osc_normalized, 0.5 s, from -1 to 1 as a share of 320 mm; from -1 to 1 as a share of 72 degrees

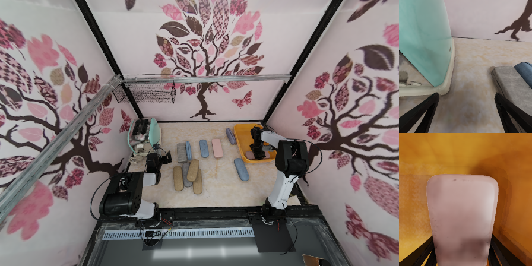R 363 -371 26, -6 -26 -96, -100 -3 7, 69. L 375 317 71, 90 1 -43, 3 -100 4, 94. Camera -57 60 801, 64 -1 -77, -2 -100 -1

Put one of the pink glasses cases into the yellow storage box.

[0.000, 0.000, 0.000, 0.001, 0.001, 0.000, -0.79, 0.000, 0.000, 0.000, 0.000, 0.000, 0.000, -0.99]
